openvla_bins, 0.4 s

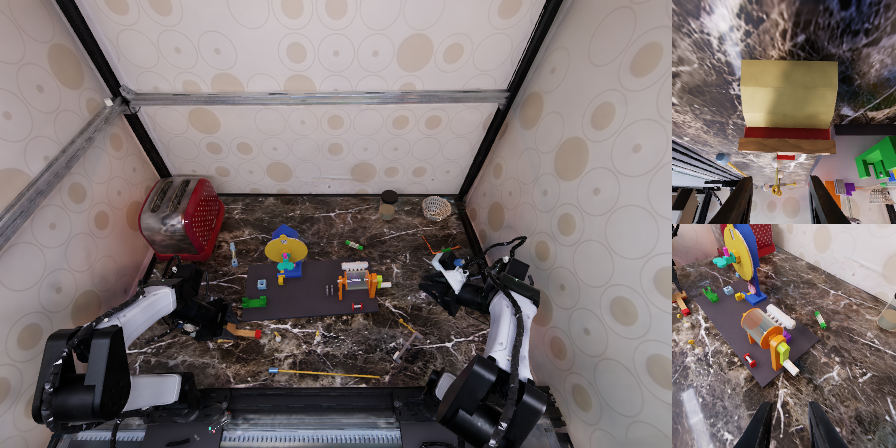R 230 148 758, -70 -14 70, 62 -60 50, 25. L -284 291 829, 52 55 65, 0 -76 65, 41. Camera 885, 0 -64 -77

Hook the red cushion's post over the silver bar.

128 128 128 128 128 128 67 135 136 137 129 127 127 107
